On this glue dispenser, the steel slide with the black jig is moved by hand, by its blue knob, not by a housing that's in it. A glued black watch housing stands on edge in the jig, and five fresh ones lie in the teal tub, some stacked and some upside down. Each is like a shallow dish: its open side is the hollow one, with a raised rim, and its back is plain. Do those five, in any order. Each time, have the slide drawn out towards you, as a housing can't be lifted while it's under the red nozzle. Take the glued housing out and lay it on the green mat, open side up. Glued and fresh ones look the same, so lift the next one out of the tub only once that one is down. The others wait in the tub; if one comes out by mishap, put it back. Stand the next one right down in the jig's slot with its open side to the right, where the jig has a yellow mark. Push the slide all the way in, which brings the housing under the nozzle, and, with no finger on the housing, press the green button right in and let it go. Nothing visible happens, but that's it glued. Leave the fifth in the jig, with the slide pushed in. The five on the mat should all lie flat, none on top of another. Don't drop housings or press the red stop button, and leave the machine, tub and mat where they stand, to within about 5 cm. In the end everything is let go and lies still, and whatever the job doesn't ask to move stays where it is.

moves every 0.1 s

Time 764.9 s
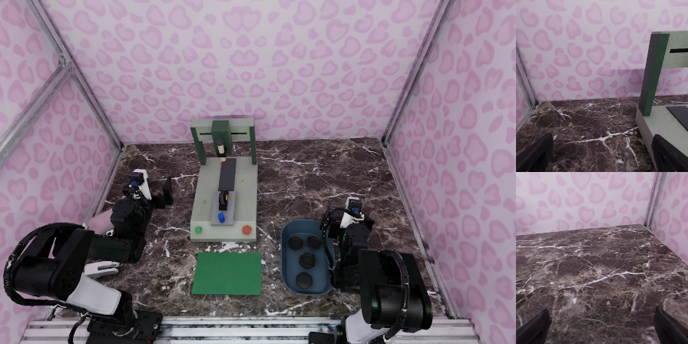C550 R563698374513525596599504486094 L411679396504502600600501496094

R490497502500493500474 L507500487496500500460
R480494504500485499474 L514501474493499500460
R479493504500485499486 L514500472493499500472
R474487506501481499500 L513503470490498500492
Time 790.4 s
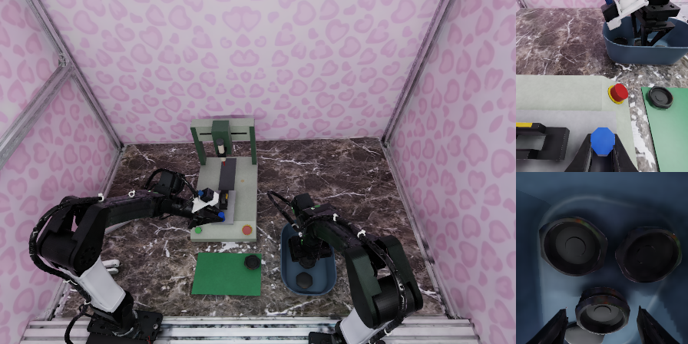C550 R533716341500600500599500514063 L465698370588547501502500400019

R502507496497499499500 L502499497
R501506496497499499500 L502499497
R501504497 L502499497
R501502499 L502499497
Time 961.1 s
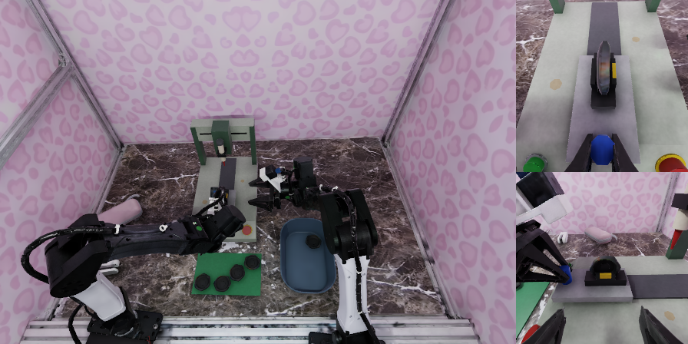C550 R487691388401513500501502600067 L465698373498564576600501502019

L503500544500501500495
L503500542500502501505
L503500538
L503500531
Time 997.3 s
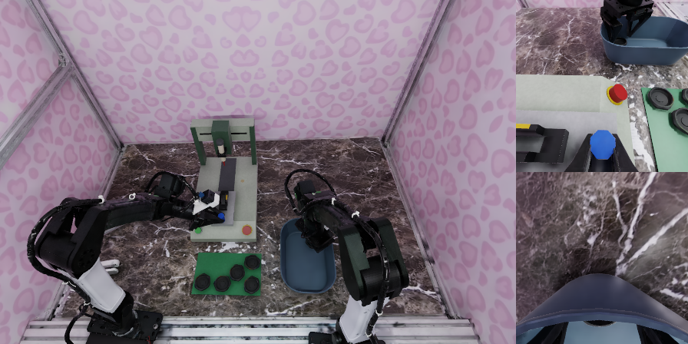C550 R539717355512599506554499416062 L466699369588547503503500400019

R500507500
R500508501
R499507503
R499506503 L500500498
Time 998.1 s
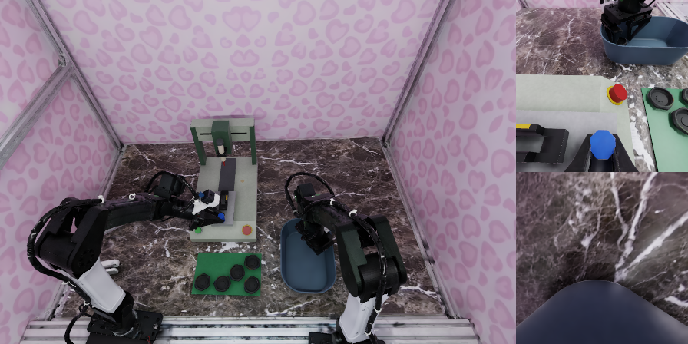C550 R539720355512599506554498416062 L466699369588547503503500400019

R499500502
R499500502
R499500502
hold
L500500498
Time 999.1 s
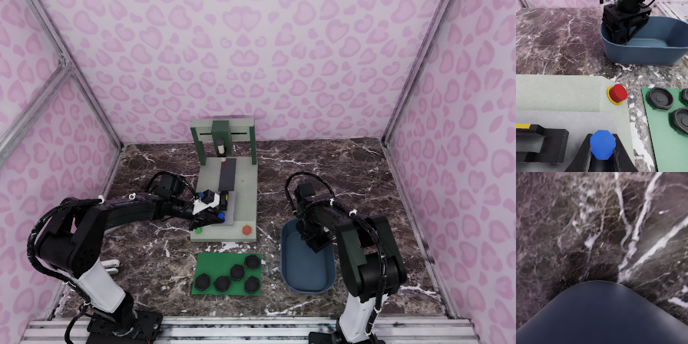C550 R539720356512599507554499416051 L466699369588547503503500400019

R500500499500500500488 L500500498
R500500500500500500488
L500500498
R500490500 L500500498
R500480499 L500500498
R499461499 L500500498
R498443500
R494430506505496500490
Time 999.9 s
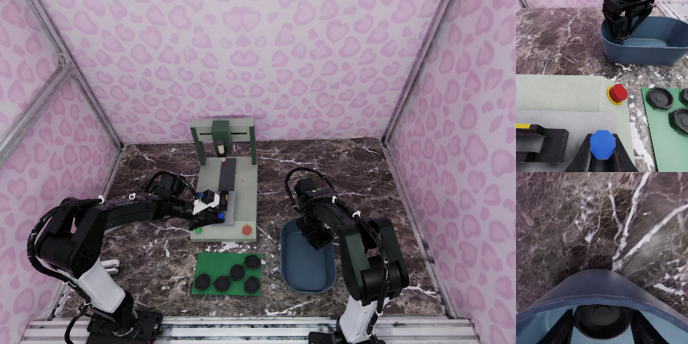C550 R539712356512599506554498416051 L466699369588547503503500400019

R491429505507491499490
R490447502507484498490
R488463502507478496490
R488475505508476494490 L500500498
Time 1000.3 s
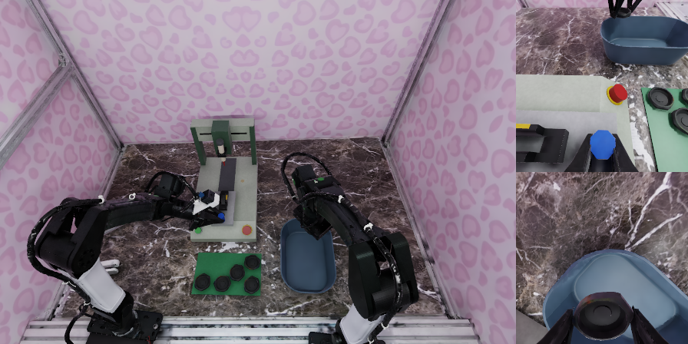C550 R535698358510599514565504424051 L466699369588547503503500400019

R488478511510474494490
R487478515513474495490 L500500498
R487478518515473495490 L500500498
R486480518516473495490 L500500498
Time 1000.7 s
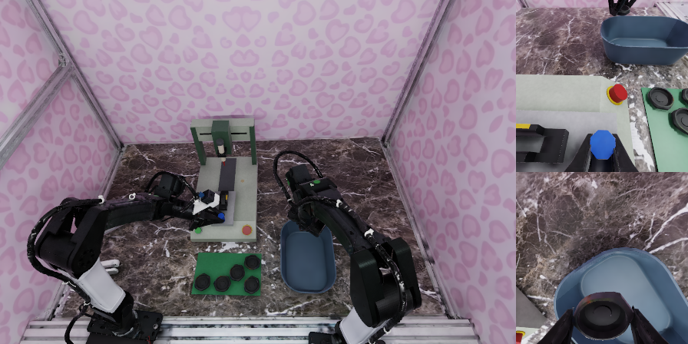C550 R532696360509597523582506443051 L466699369588547503503500400019

R485482518516473495490
R484482519516473496490 L500500498
R484481521517473496490 L500500498
R483479521517473496490 L500500498
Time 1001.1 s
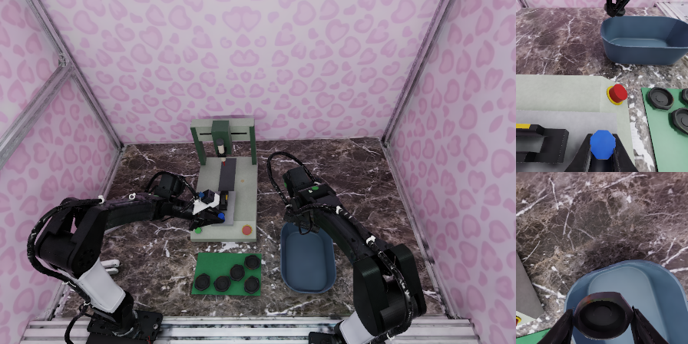C550 R529695363504594534594508466051 L466699369588547503503500400019

R481479521517472497490
R479478521518472498490
R478478521518472499490
R476477520518471500490 L500500498
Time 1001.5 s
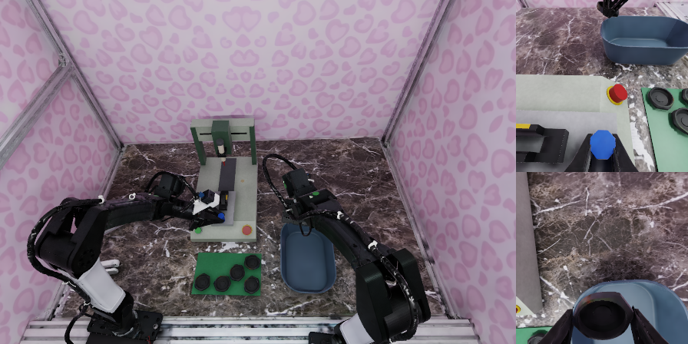C550 R525694367498590544599507491051 L466699369588547503503500400019

R474476521518471502490
R473476520519471503490
R473475520519471504490
R472474520519472506490 L500500498
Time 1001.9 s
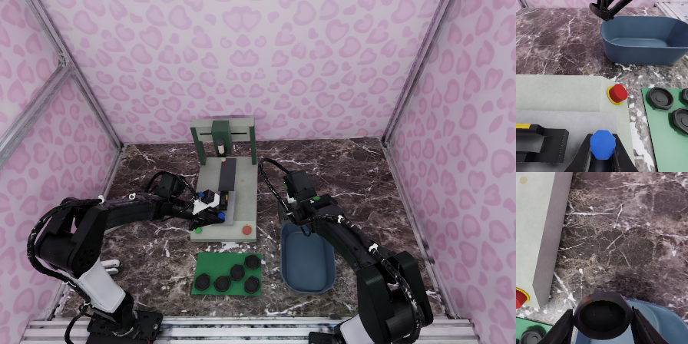C550 R520693370485585550598507518051 L466699369588547503503500400019

R472472520520472507490
R472472520520473509490
R472472518520472510490 L500500498
R470471518520472511490
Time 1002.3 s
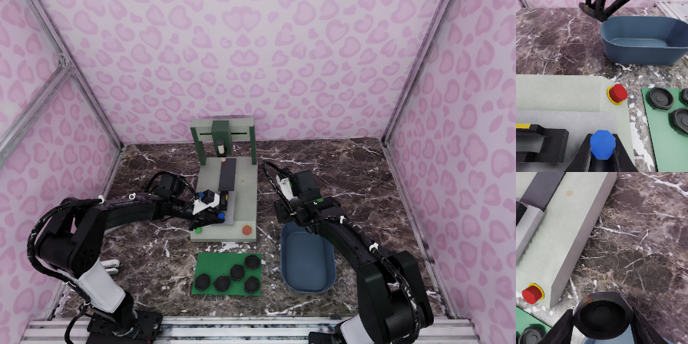C550 R514691374467578553590510542051 L466699369588547503503500400019

R469472517520472512490 L500500498
R468475516519473514490 L500500498
R468479514518473515490
R468481513517473516490
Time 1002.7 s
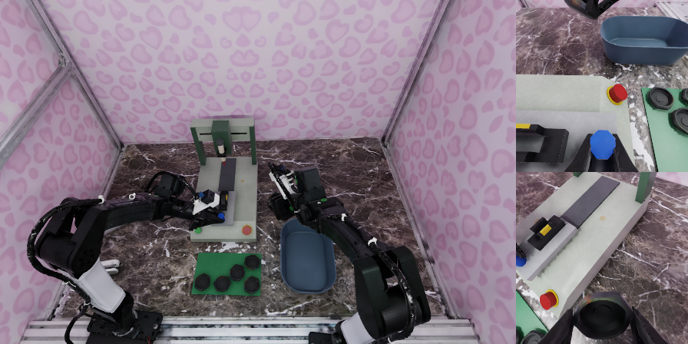C550 R508689378447567552577513562051 L466699369588547503503500400019

R468479511517473516490 L500500498
R467476511517473517490
R468475509517473518490
R468473510518474519490
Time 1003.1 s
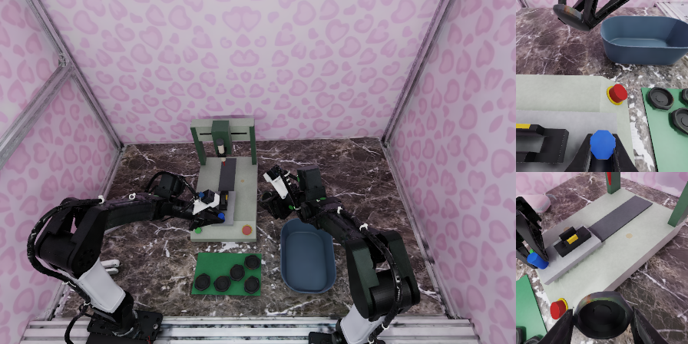C550 R501690380428555542560518578051 L466699369588547503503500400019

R469469511519474519490 L500500498
R469465512520474519490
R470463512521474520490
R471464510520474520490
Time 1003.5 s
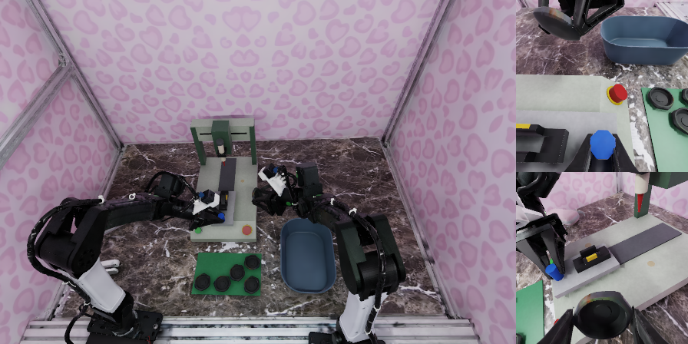C550 R493688383413538530539518590051 L466699369588547503503500400019

R472467508519474520490 L500500498
R470469507519474520490
R469471506519475520490
R462474504517478521490 L500500498
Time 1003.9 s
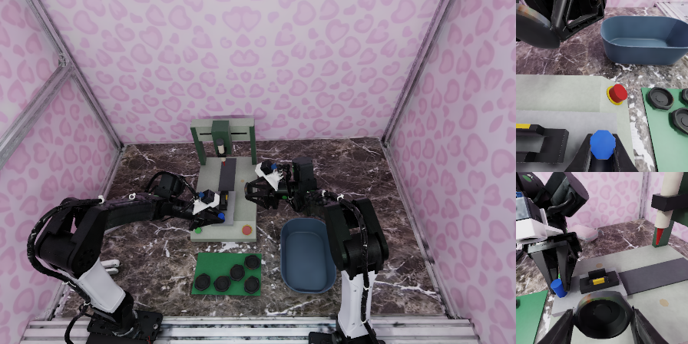C550 R486687387403520515518513598051 L466699369588547503503500400019

R458477502515481521490
R463477498513485518490 L500500498
R468477498511490515490
R475475500510494513490
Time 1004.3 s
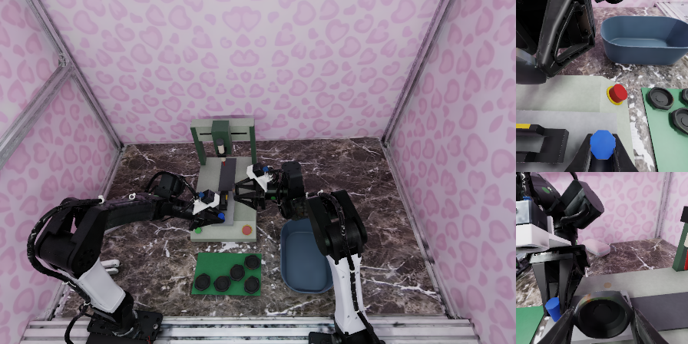C550 R475688387400505505505510599051 L466699369588547503503500400019

R476476502510496511490
R477481501508497509490
R482485500506498507490
R485487501505499506490
